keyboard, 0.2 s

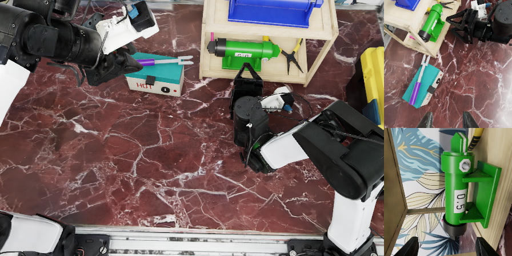R 137 717 463, 6 13 99, -1 99 -13, 55. L -103 499 356, 57 75 32, 32 16 -93, 32. Camera 822, 1 91 41, 100 -1 0

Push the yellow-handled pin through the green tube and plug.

-
